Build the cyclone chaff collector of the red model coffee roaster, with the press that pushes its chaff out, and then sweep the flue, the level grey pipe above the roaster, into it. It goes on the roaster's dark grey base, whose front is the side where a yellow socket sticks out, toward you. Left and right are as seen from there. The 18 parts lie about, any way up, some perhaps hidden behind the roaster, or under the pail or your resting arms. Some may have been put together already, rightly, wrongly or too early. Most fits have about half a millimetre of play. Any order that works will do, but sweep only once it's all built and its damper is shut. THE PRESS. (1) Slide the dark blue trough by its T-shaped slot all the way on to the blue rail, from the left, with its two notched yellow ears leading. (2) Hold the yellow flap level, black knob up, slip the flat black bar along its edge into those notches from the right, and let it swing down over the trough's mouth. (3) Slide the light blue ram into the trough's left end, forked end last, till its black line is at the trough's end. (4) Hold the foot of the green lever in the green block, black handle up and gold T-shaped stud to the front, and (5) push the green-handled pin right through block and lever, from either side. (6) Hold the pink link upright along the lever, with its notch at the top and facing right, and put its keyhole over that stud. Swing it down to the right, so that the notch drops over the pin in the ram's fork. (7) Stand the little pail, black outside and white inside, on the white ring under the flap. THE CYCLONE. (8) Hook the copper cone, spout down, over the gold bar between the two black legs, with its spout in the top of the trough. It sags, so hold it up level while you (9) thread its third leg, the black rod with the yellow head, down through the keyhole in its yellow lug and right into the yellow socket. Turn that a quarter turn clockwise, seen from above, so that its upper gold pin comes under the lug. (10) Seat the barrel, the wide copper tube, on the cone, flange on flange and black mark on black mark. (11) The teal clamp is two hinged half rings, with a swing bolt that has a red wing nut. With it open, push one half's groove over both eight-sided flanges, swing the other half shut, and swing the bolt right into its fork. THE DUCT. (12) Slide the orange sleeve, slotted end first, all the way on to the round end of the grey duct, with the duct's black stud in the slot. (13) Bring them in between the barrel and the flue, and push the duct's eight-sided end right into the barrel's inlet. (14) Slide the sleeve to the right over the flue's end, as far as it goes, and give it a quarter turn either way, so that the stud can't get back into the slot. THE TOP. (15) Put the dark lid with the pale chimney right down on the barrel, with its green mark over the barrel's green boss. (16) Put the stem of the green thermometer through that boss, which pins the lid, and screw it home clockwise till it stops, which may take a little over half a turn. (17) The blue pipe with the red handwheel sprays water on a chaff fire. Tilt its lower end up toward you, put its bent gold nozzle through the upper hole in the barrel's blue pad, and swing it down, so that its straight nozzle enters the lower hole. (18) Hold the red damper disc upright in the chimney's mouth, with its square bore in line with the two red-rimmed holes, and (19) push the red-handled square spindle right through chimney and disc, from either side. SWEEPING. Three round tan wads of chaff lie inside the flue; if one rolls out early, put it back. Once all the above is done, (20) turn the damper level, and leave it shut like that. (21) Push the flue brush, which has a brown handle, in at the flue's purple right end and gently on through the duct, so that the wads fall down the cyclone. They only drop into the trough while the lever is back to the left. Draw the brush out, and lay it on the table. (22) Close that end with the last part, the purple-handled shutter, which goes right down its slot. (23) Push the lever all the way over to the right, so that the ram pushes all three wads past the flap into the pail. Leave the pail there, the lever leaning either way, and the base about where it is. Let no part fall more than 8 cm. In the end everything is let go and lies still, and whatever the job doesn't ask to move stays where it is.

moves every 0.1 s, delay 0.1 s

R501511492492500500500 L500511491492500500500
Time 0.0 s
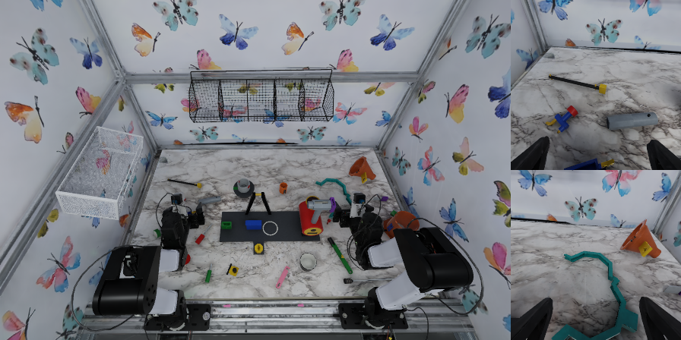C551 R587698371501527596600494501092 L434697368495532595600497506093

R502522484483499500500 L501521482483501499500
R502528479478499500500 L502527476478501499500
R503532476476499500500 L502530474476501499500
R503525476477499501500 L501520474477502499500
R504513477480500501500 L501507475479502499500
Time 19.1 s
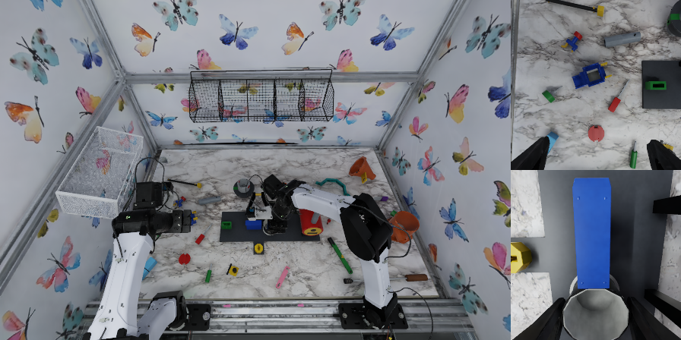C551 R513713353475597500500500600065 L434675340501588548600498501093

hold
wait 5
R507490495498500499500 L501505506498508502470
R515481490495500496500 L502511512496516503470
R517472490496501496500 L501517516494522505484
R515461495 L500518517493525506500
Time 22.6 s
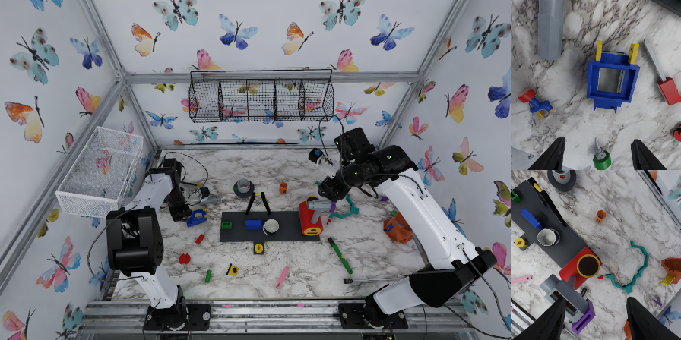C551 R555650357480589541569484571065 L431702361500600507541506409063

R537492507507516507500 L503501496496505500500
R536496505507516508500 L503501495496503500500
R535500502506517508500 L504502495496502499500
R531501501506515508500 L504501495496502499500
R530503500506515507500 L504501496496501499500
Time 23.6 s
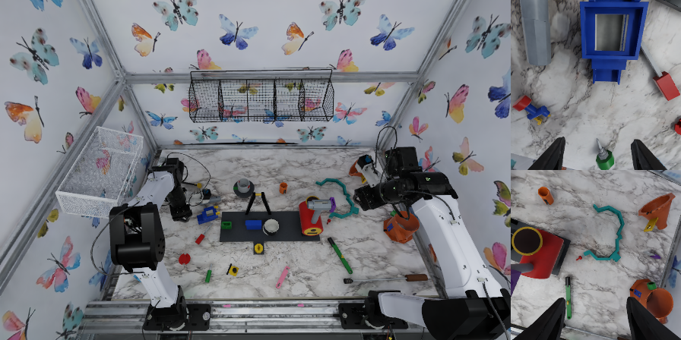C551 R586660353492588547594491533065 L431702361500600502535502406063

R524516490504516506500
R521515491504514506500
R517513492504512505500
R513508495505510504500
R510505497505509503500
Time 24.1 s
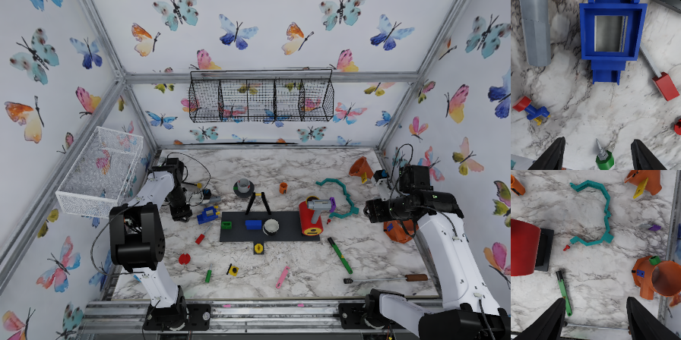C551 R596670345497589545599497513065 L431702361500600502535502406063

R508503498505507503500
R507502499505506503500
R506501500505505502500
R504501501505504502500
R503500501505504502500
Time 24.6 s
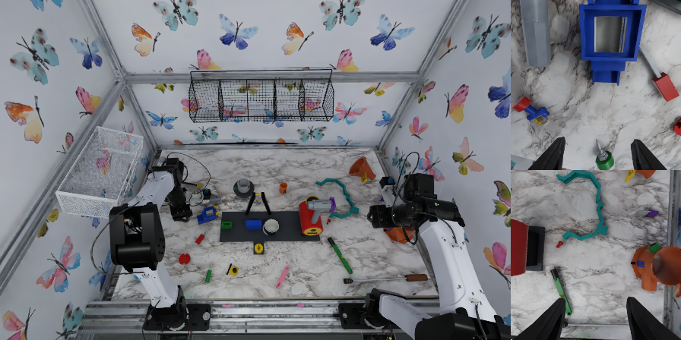C551 R599674342498590544600499506065 L431702361500600503535502406063

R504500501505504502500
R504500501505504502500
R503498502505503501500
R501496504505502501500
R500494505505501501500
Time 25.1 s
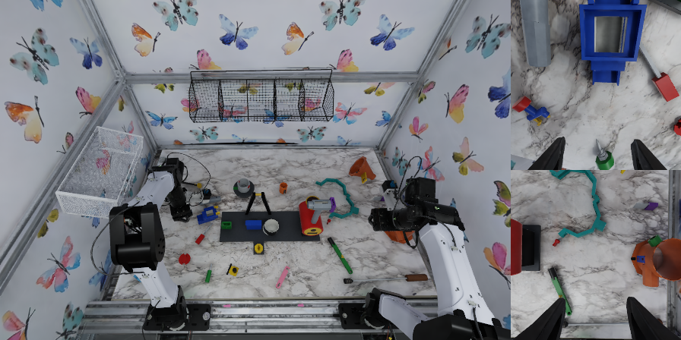C551 R600676341499590544600500502065 L431702361500600503535502406063

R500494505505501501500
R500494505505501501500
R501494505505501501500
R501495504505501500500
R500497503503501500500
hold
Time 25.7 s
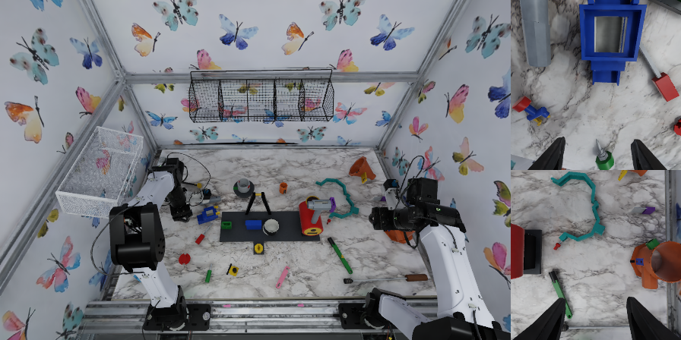C551 R600675342499588547600500501065 L431702361500600503535502406063

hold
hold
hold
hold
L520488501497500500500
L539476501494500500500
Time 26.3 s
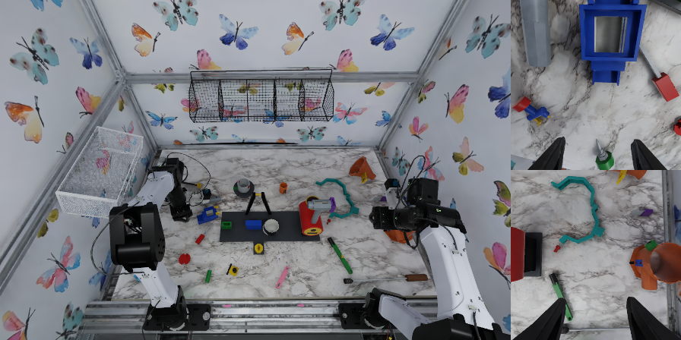C551 R600674342499588548600501500065 L432702361500600502535502406063

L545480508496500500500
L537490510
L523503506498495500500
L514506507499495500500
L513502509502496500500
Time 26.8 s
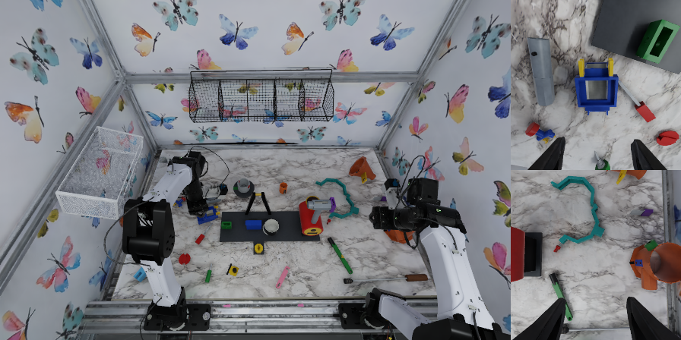C551 R600674342499588548600501500065 L446700364501600499532499405063

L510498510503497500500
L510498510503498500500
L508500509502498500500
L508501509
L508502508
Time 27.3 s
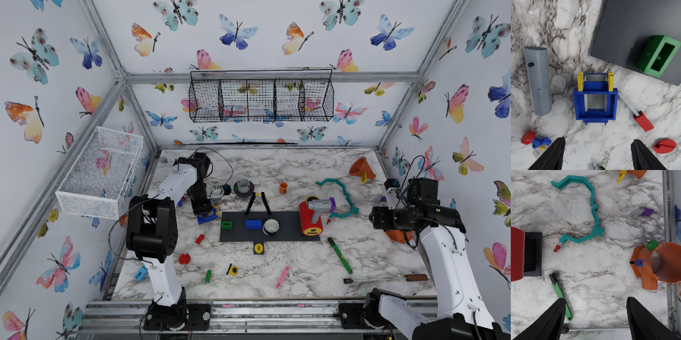C551 R600674342499588548600501500065 L449702365500600498533498406063

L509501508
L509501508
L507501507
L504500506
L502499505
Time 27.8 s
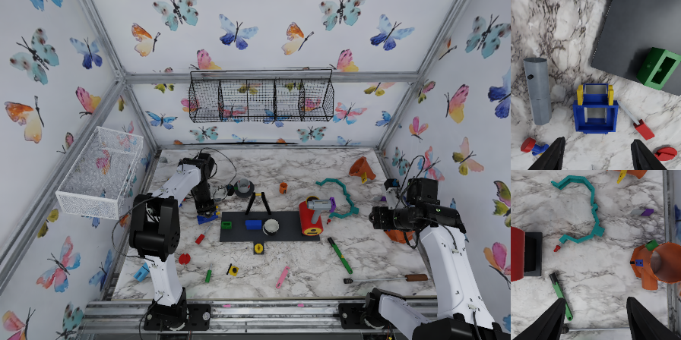C551 R600674342499588548600501500065 L452703366500600499533499406063

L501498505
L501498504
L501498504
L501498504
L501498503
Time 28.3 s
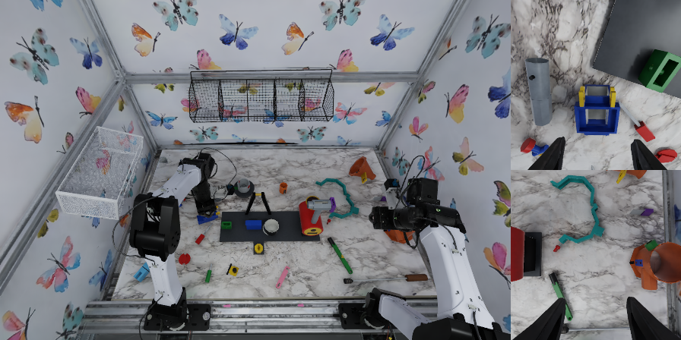C551 R600674342499588548600500500065 L452703366501600499535499406063

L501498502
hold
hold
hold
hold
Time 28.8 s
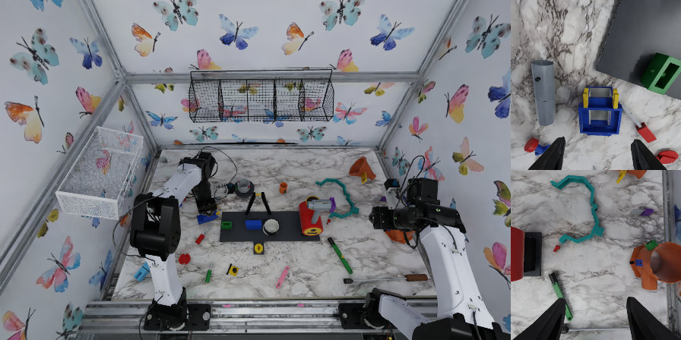C551 R600674342499588548600500500065 L453703367501600500535500406063

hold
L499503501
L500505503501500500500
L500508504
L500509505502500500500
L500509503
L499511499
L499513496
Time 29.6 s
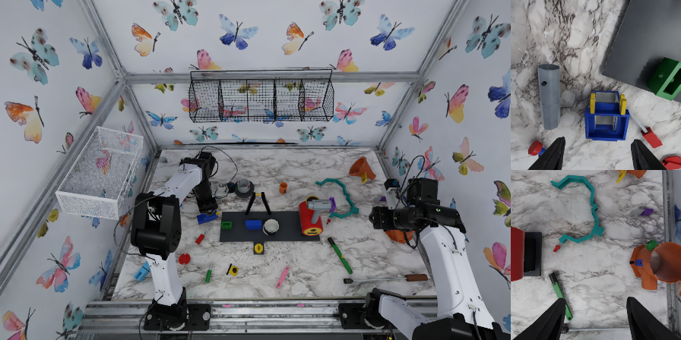C551 R600675342499588548600500500065 L453704369501600503535502406063

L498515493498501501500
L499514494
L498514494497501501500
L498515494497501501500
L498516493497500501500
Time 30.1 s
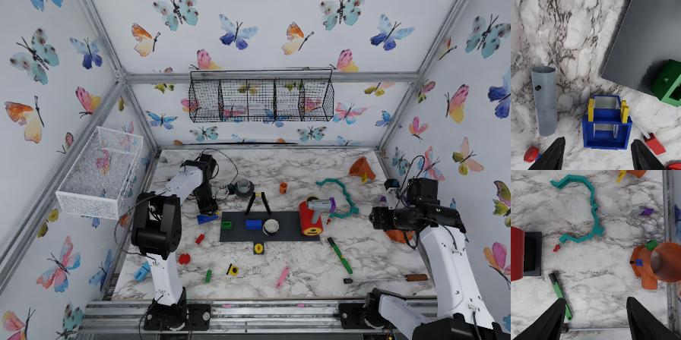C551 R600675342499588548600500500065 L453707369501600502534502406063

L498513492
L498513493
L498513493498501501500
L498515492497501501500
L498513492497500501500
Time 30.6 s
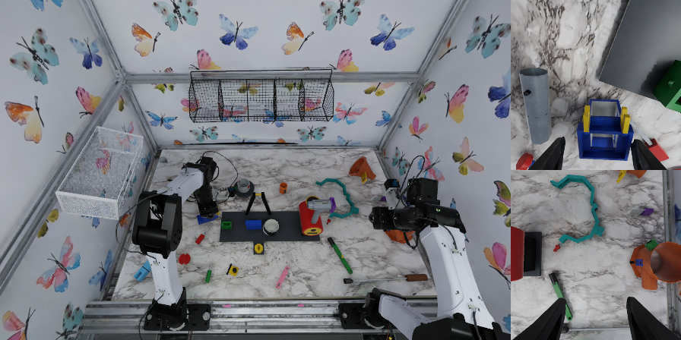C551 R600675342499588548600500500065 L453710368501600501534501406063

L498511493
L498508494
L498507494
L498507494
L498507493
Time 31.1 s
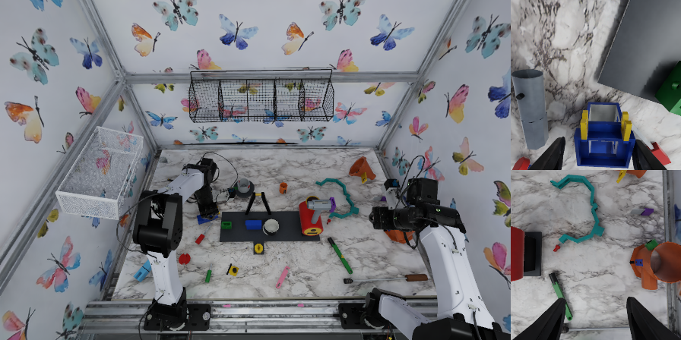C551 R600675342499588548600500500065 L453711368501600501534500406063

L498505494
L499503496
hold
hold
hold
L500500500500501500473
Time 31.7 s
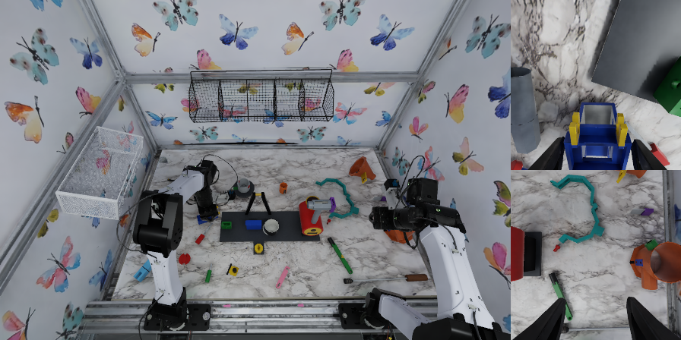C551 R600675342499588548600500500065 L452713366500600499535499406063

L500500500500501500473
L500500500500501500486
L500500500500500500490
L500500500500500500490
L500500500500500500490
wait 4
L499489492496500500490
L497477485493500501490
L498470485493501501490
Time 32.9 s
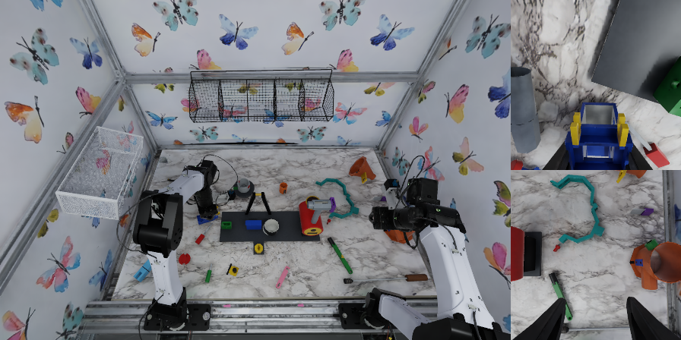C551 R600675342499588548600501500065 L452712365499600496534497406047

L500465489496501500490
L508456485497504500490
L516447479496507500490
L530436481501511500490
L539431484505514499490
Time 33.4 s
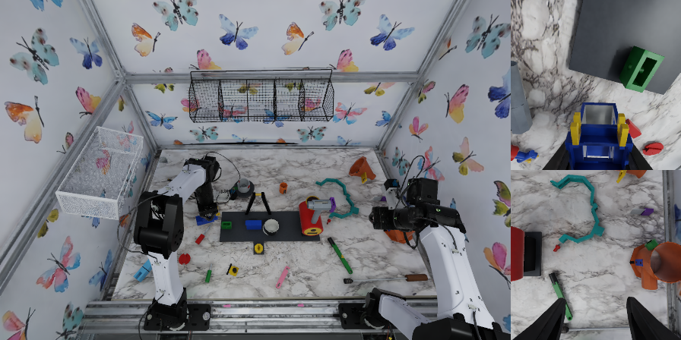C551 R600675342499588548600501500065 L455703361498599490530491405047

L542446489509514497490
L541463495510512496490
L526478498508508497490
L526492498507507497490
L527498499508507497490
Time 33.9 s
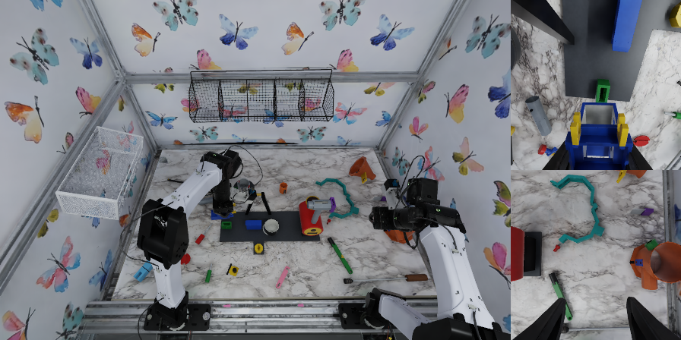C551 R600675342499588548600501500065 L471691358498600497512497401047

L525502498507506497490
L522503494505506497490
L516502495504504497490
L510499498504502498490
L508498499503501498490
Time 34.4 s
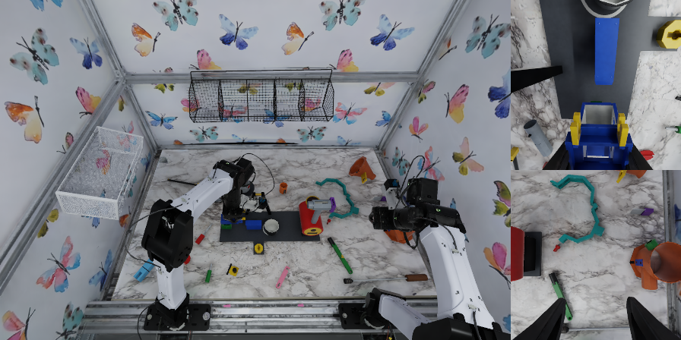C551 R600675342499588548600501500065 L480696354498600498502498400047

L508498501503500498490
L506499501503499498490
L505500500
L505501500
L506502501501499499490
